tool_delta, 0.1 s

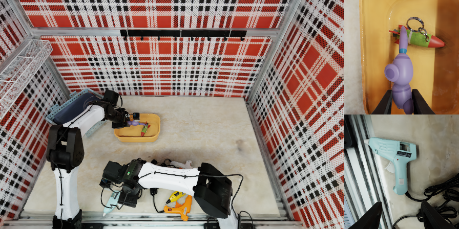R -167 805 236, -23 97 1, 16 3 99, 55. L -235 824 618, 35 88 32, 1 33 -94, 27. Camera 894, 0 77 64, 100 -1 0

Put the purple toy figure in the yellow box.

R499505503496499502501 L489507509498496499473
